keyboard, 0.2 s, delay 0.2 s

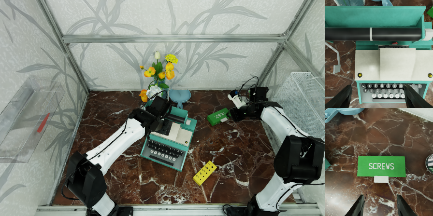R 370 742 536, -26 82 51, 89 0 45, 49. L -13 688 429, 17 86 47, 94 0 -35, 78. Camera 873, 0 79 61, 100 0 0

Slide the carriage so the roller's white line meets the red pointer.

L> a38 f10 w20 i5 l2 x73
